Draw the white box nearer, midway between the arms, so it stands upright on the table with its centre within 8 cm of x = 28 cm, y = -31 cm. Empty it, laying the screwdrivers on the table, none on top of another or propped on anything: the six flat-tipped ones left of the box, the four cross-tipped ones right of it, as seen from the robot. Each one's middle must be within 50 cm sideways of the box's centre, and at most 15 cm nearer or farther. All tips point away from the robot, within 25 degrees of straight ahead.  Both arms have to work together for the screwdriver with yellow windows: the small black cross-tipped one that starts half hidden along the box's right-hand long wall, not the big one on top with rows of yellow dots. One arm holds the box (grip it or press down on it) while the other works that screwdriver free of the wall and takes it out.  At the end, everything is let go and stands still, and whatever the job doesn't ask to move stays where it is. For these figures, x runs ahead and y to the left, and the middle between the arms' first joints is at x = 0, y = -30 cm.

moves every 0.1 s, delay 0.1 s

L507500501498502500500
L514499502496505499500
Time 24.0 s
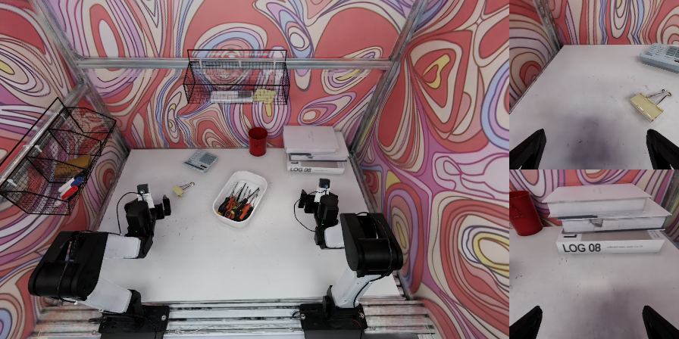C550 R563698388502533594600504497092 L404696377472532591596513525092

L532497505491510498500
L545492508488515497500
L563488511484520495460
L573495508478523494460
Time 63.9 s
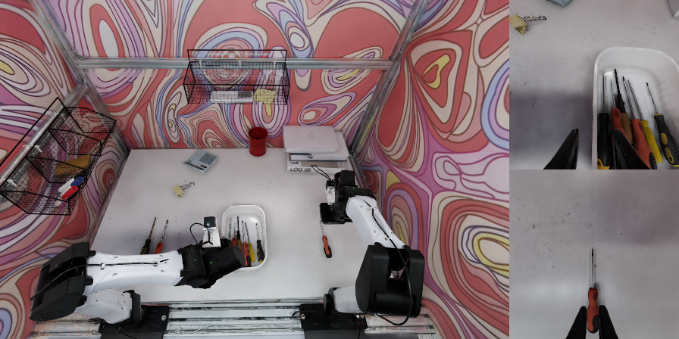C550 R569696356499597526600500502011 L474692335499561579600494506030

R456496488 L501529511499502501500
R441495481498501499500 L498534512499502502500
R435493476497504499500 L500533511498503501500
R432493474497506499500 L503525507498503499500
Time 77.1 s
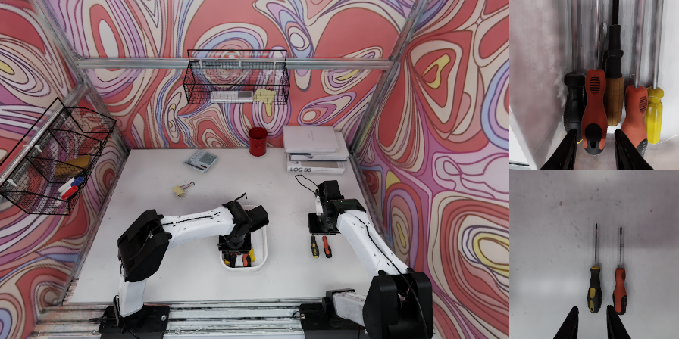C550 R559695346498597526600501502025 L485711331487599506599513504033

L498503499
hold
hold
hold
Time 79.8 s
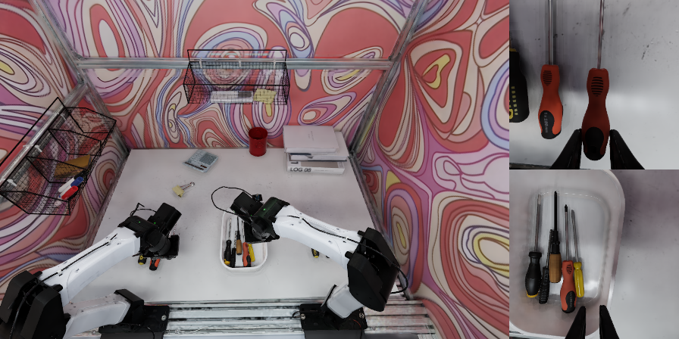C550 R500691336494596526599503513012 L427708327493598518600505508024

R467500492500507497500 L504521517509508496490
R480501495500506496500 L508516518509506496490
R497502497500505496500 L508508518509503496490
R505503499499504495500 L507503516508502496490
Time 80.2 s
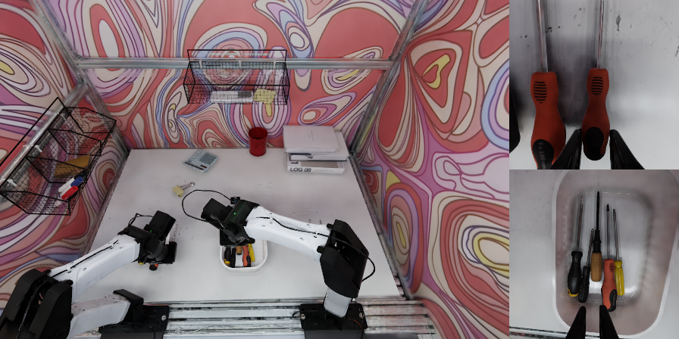C550 R488691334494596526599504510012 L427716327495598520600504502024

R510503499499503495500 L506500514507501497490
R509502500500502496500 L505500510505501498490
R500500500500500500500 L500500500500500500490
L500500500
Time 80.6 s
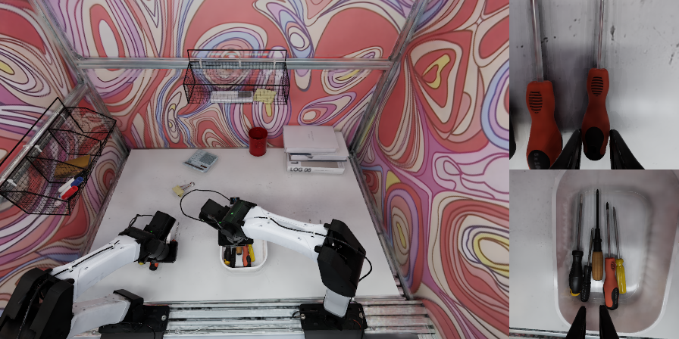C550 R488691334495597526600503507012 L427716329497597523600503501024

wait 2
R502504505500500501500 L501500501500500500514
R502507510500500502500 L501500501500500500509
R505516524501500506500 L501495501500500500508
R508525535502500509500 L501488502
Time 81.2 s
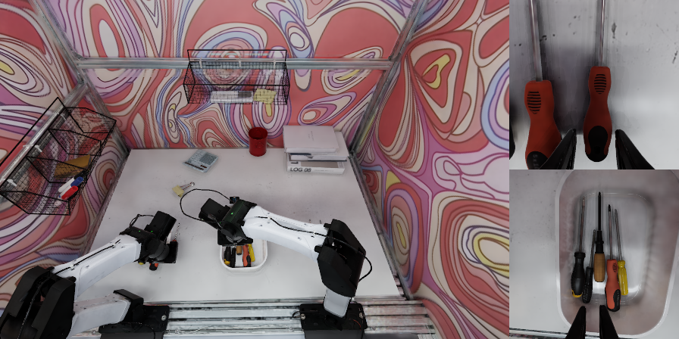C550 R487691335493596527600505507012 L427717328496598521600504501034

R510534542502499511500 L502473503
R503534545503497513500 L503458506504500498500
R493536539503496513500 L503446508507500497500
R487541533503495510500 L502444504506501497500
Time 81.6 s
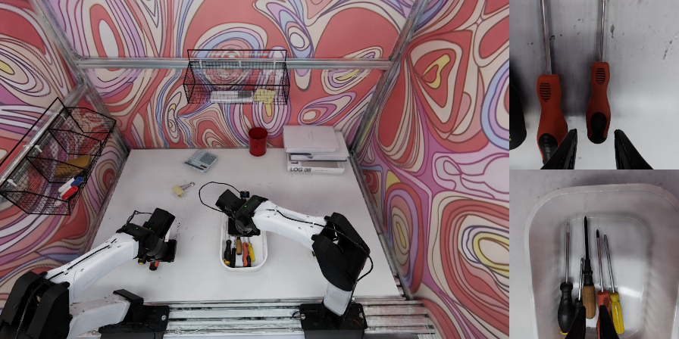C550 R492700348487595528599513504012 L427710329496598522600504501033

R486542522502495507500 L500455498503501498500
R487539516501496505500 L499465496
R490526511501497504500 L499479496
R494518509501498503500 L500487497
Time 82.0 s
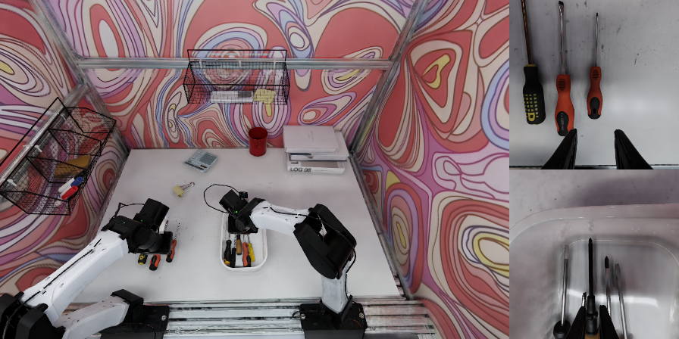C550 R488713355481594529598518506012 L428697329498597524600502501033

R498510505500498503500 L501491500
R501507502 L502491503504500498500
R503507501 L502490505504500497500
R504508499 L502490505505500497500
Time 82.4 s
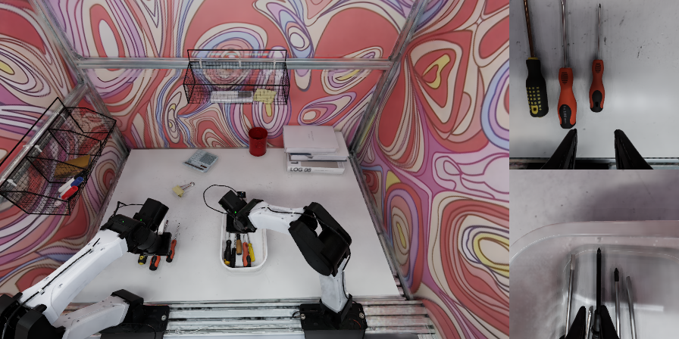C550 R486714356479593530598520507012 L427697328497597523600503500033

R504508499 L502491505504500498500
R505508498 L502494504503500499500
R504507498 L502497503
R503506499 L501499501
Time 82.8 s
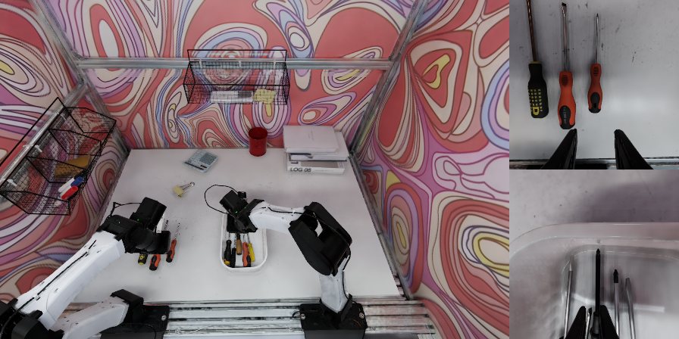C550 R487715356478593529598520508012 L427695329499597526600501501033

R500503499
hold
hold
hold
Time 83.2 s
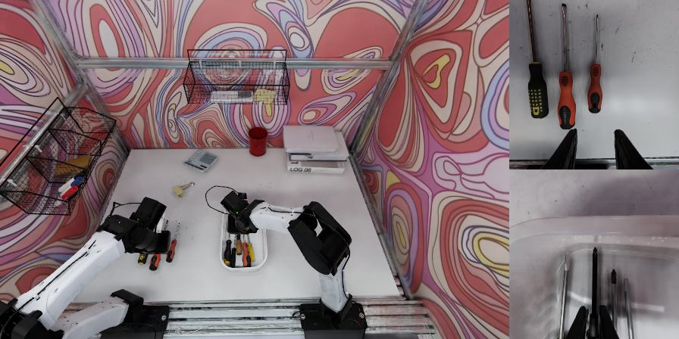C550 R487716356478593529598520508012 L427695329499597526600501501033

R501501500
R501501501
R500504502
R499507503
R498509504
R498508504
R498504503
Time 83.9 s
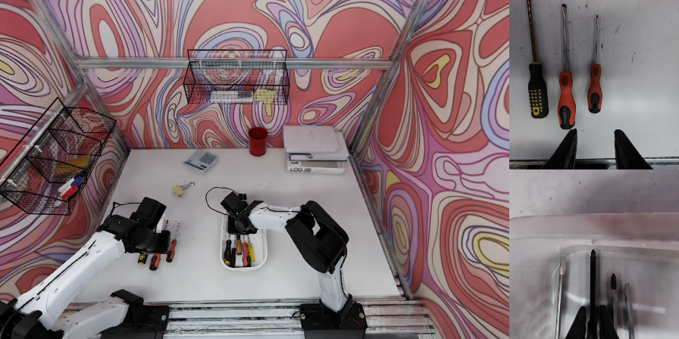C550 R487718356478593528598520508012 L427695329499597526600501501033

R499503502
R500503501
R501503500
R501503500
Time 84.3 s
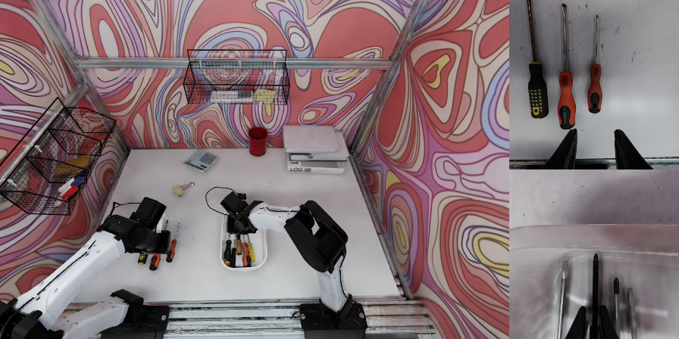C550 R487718357478593529597521508012 L427695329499597526600501501033

R501503500
R501503500
R501503500
R501502500
R501502500
R501502500500500499488
R501502500500500499488
hold
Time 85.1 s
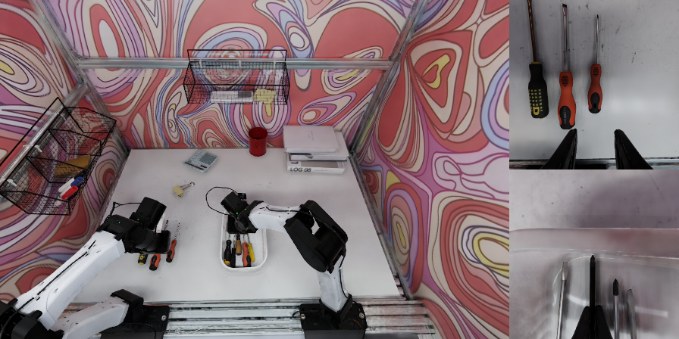C550 R487718357478593529597521508004 L427695329499597526600501501033

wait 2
R501497499
R501491499
R502472499500501498496
R504452499500501497496
